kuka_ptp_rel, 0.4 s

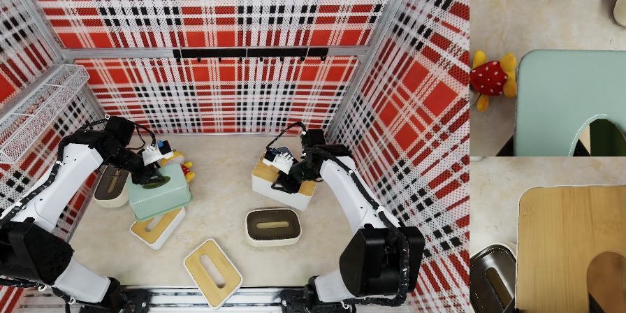R joints 3 89 78 -63 -29 -54, 330 -210 197, 24 50 -83, 87 -49 -4, 46. L joints -7 95 92 -71 27 55, 342 187 227, 19 -47 -86, -91 -41 2, 37. Camera -53 -65 795, 64 0 -77, -1 -100 -1

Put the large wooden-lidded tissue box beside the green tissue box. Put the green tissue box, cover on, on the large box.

R: PTP_REL {A1 6.76, A2 6.21, A3 6.10, A4 -0.18, A5 -0.04, A6 -1.11}
R: GRIP(0.0)
L: PTP_REL {A1 6.50, A2 0.72, A3 4.03, A4 -8.33, A5 2.30, A6 9.44}
L: GRIP(0.0)
